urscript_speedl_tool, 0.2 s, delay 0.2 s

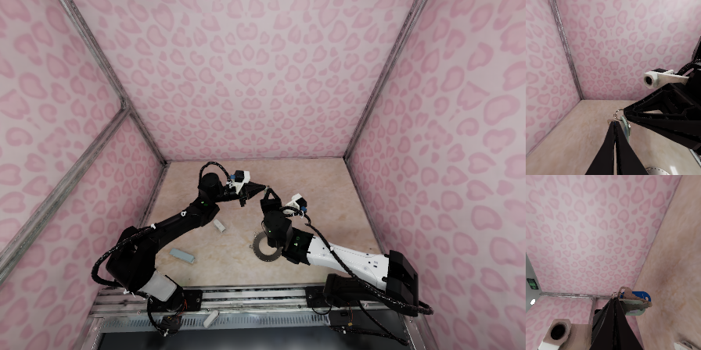R 19 575 393, -9 6 99, 17 98 -4, 1. L -11 582 416, 99 -3 17, 17 9 -98, 3. Camera 888, -1 77 63, 100 1 0

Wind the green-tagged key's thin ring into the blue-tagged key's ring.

speedl(in_tool([-0.001, 0.008, 0.000, 0.00, -0.03, 0.27]), a=5) # right
rq_move(255) # right
speedl(in_tool([-0.003, -0.002, -0.001, 0.03, 0.14, -0.01]), a=5) # left
rq_move(255) # left
